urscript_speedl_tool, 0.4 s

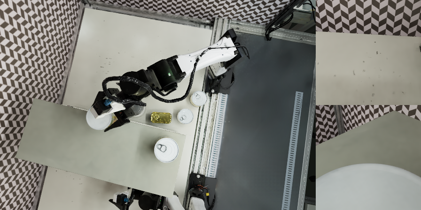R -180 625 21, -79 28 -54, -57 0 82, 74. L -202 918 -280, -98 16 9, 10 0 100, 95. Camera 1038, -1 100 10, 100 1 0

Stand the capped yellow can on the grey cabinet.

speedl(in_tool([0.000, -0.038, 0.075, -0.07, -0.01, 0.01]), a=5) # right
rq_move(166) # right
speedl(in_tool([0.000, 0.000, 0.000, 0.00, 0.00, 0.00]), a=5) # left
rq_move(0) # left
